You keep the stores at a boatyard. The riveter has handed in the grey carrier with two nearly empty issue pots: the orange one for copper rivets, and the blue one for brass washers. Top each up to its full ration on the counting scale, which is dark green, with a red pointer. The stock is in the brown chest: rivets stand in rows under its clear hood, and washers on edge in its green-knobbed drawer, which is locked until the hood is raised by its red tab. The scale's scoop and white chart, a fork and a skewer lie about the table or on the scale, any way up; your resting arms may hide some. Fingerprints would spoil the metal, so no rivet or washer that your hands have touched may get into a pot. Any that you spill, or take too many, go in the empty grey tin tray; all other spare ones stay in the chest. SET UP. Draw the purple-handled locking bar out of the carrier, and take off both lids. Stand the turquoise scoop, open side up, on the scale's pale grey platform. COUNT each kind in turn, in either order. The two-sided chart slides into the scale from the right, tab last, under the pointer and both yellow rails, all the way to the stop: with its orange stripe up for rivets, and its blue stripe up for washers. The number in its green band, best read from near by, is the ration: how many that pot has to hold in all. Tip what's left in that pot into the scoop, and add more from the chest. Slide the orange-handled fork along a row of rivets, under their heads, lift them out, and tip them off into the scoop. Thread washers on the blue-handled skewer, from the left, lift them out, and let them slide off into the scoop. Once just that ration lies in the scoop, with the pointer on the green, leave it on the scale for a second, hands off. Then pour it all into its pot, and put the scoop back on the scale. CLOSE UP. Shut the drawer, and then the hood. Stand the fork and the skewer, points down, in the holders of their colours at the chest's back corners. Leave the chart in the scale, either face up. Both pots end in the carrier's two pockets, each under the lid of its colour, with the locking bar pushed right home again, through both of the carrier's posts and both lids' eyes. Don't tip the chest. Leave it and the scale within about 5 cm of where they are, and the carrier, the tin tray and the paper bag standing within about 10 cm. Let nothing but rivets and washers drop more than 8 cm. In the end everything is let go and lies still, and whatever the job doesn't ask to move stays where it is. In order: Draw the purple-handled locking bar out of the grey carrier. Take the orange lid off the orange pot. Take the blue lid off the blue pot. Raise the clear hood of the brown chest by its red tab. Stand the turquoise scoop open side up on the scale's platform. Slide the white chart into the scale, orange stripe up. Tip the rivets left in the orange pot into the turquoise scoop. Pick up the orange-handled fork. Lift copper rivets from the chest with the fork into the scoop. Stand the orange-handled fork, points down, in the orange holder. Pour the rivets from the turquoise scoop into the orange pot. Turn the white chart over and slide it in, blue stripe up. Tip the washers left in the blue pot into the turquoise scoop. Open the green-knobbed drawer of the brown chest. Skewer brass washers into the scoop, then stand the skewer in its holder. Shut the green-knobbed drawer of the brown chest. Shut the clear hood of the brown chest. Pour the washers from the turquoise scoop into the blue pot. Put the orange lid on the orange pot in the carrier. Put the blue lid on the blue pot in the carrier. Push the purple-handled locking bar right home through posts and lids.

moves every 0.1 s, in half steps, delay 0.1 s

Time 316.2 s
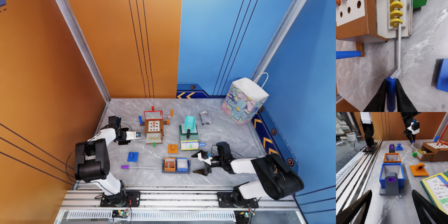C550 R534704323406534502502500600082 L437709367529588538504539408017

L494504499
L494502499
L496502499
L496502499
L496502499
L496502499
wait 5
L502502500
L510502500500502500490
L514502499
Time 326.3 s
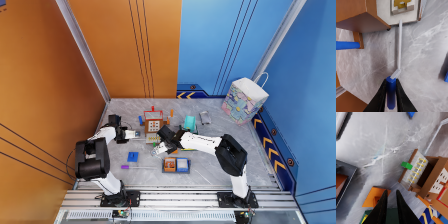C550 R492707352470591530451458577017 L433710369518590539504539408017

L524500499500500498490
L514500499
L506500501
hold
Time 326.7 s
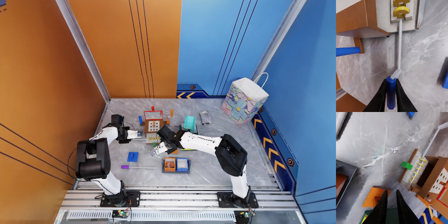C550 R492707352470591530451458577017 L436710369519590538504539408017

hold
L504500499
L506500499
L508502498
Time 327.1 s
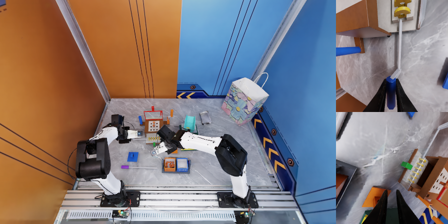C550 R492707352470591530451458577017 L436710369519590539504539408017

L508500500
L508500500
L509500502
L508500500
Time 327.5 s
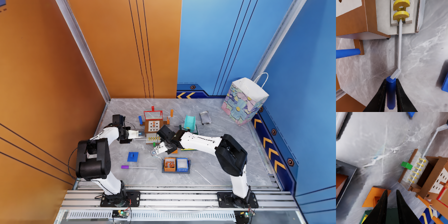C550 R492707352470591530451458577017 L437710369519590538504538408017

L508498500
L504500501
hold
hold
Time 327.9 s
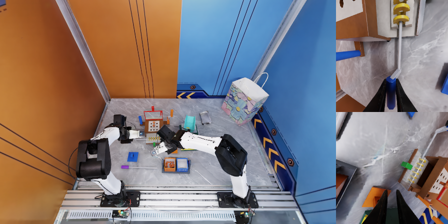C550 R492707352470591530451458577017 L438710369519590538504538408017

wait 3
L506500501
L510500500
L515500501
L516500501
L515500501
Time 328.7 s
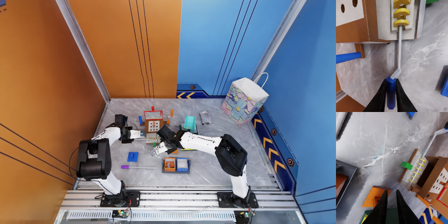C550 R492707352470591530451458577017 L440710369519590538504539408017

L514500499
L514500499
L514500499
L515500501
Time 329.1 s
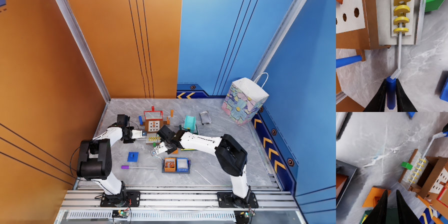C550 R492707352470591530451458577017 L443710370519590539504539408017

L515500501
L513500502
L515500501
L513500502
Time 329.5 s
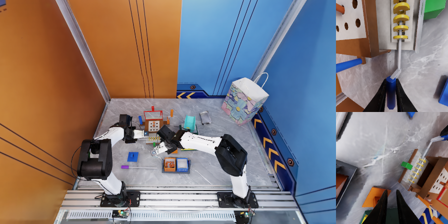C550 R492707352470591530451458577017 L445710370519590538504539408017

L515500501
L513500502
L515500501
L513500502
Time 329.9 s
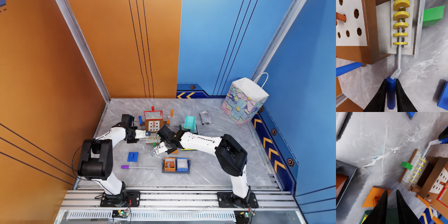C550 R492707352470591530451458577017 L448710370519590538504538408017

L515500503
L509500502
L503500504
hold
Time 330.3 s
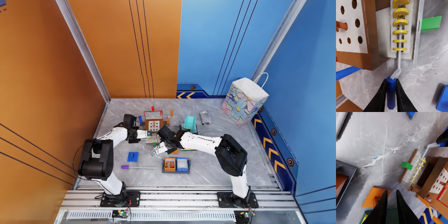C550 R492707352470591530451458577017 L450710370519590538504538408017

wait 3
L495498503501500494490
L493496504502500487490
L495496503500500488490
L500496502500502490490
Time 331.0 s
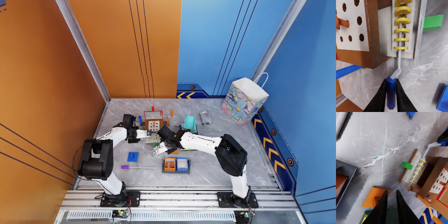C550 R492707352470591530451458577017 L449710370520590539505538408017

L504498501501504494490
L504498501501504494490
L504498501501504494490
L504498501501504494490
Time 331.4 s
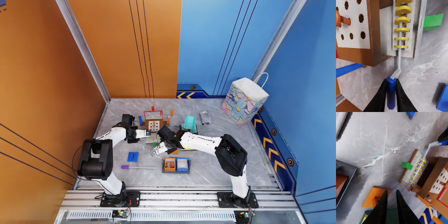C550 R492707352470591530451458577017 L449710370521590539506538408017

L504498501
L504498501
L504500501
hold
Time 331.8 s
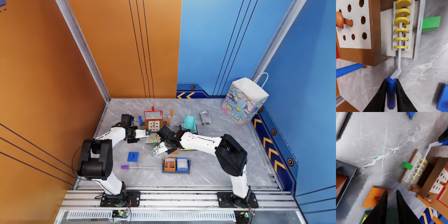C550 R492707352470591530451458577017 L449710370523589539506538408017

hold
L502488502500500490490
L500474502502500481490
L500464502501500475490
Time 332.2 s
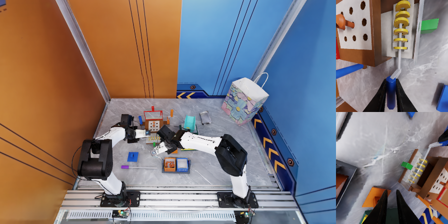C550 R492707352470591530451458577017 L449709370526589539507538408017

L504456501503502473490
L508460500504504479490
L510468500504504487490
L510474500503502493490
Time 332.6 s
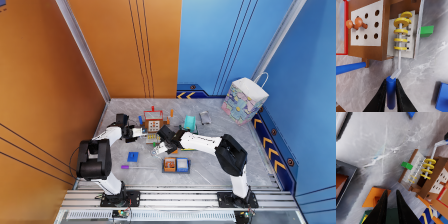C550 R492707352470591530451458577017 L449707370535585539512537408017

L506478501
L504478501
L502478502
L503482504
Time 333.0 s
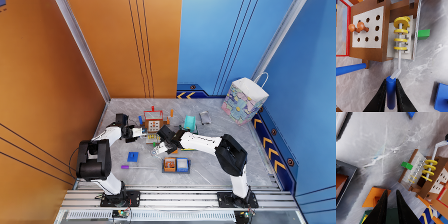C550 R492707352470591530451458577017 L449706370537585539512537408017

L502488502
hold
hold
hold
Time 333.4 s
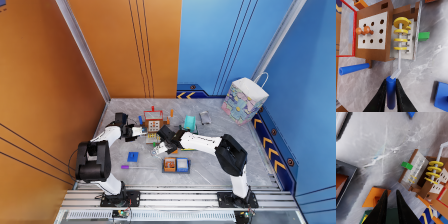C550 R492707351470591530451458577017 L449704370537584540512538408017

hold
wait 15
R514480489499506504500 L513476504500504500490
R529458480496510511500 L526450505500508500490
R553416461494522522500 L541410510500512500490
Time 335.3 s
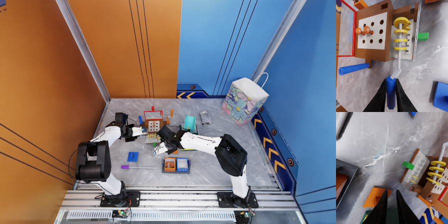C550 R494709350471591529451460577017 L450703370538584539512537408017

R562364453497530535500 L549382511500514500490
R567332446497538546500 L556376503496516499490
R570330443495542548500 L558386494490516500490
R574354442490542543500 L569406496488518502490
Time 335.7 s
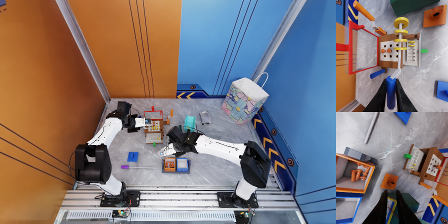C550 R505688340461586532469455584017 L460679376542581541503544410017

R576376440487540537500 L578424503489518504490
R563408450485532527500 L588456523493518506490
R551430459486528523500 L588480543497514505490
R532462477491520514500 L593492555506514501490
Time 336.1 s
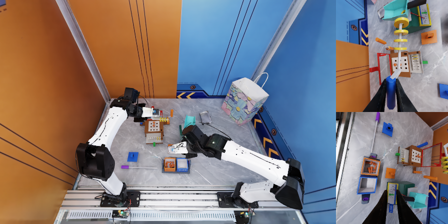C550 R514672333453581535488454588017 L473664379547579539493548412017

R518482488493514507500 L596488560516514497490
R509488496497508505500 L602510563523516493490
R504488499499506506500 L608528570531518490490
R502486502501504506500 L599566568533518489490
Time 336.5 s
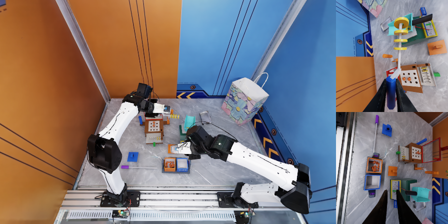C550 R517671330453581534493458590017 L490662385553575539485554417017

R500484502502504508500 L588600564530516488490
R500484502501504506500 L570602553525514491490
R500484502501502506500 L561582549525512491490
R498488502 L541538541523508491490
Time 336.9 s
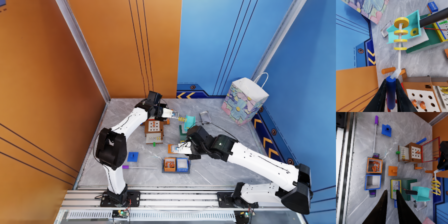C550 R517670330453581535495458591017 L502676391559569542481562424017

R498492502 L527512531519506492490
R498494502 L517504523513504495490
R498494502 L511512516508504498490
R498496502 L508518511
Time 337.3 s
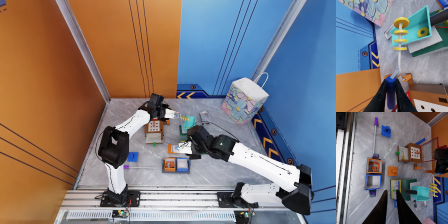C550 R518670330452581535496458591017 L506677394562563546482569429017

R498496502 L506520509
R498496502 L506522507
R498496502 L503520504
R496496501 L500512500
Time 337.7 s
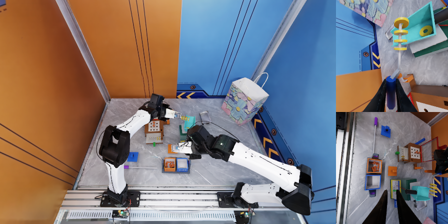C550 R518669330452580535496458591017 L506678395563563546481570431017

R496496501 L500504500
R496496501
R498496500
R498496500
R498496500
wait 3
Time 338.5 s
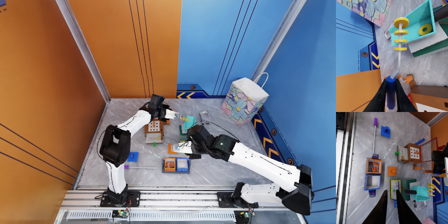C550 R517669331452580535496458591017 L506679395563563546481570431017

hold
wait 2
L502492498507498515490
L504484497514498530490
L505474497523496542490
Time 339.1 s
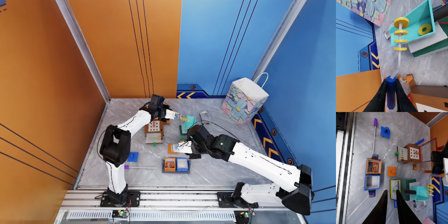C550 R517669331451580535496458591017 L507679395562564546479570431017

L502464500528494549490
L492464502527492552490
L484464503527490552490
L480466504524490546490
